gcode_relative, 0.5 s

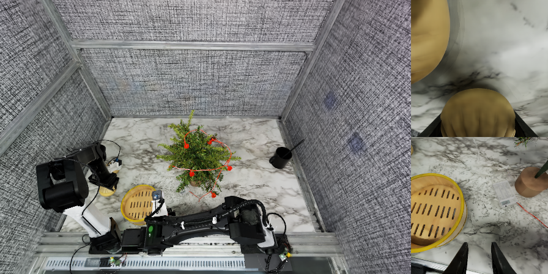R 98 104 121, 72 12 -69, 18 -98 2, 27. L 238 413 25, -17 5 -98, -30 -95 0, 68. Camera -138 -51 860, 64 -1 -77, -1 -100 1

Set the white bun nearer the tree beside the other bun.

T1 G91 G1 X7.5 Y3.3 Z-4.9 A-0.1 B0.1 C0.2 S27.7
T2 G91 G1 X-0.2 Y-0.3 Z-0.3 A0.0 B0.0 C0.1 S89.7
